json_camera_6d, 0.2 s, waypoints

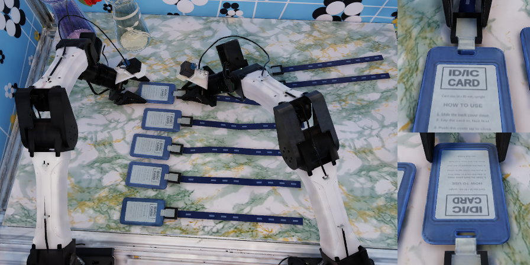R -38 -116 960, -83 16 53, 7 -92 40, 29. L -162 -124 962, 83 27 49, -6 92 -40, 68. Camera 852, -1 -39 -92
{"right": {"position": [-0.038, -0.116, 0.960], "rotation": [-0.551, -0.368, -0.749, 0.072, -0.915, 0.397], "gripper": 0.029}, "left": {"position": [-0.162, -0.124, 0.962], "rotation": [0.556, -0.299, -0.775, -0.059, 0.917, -0.395], "gripper": 0.068}}

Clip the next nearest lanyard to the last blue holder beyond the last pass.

{"right": {"position": [-0.063, -0.094, 0.957], "rotation": [-0.551, -0.373, -0.747, 0.068, -0.912, 0.405], "gripper": 0.014}, "left": {"position": [-0.144, -0.100, 0.979], "rotation": [0.571, -0.316, -0.757, -0.098, 0.890, -0.446], "gripper": 0.053}}
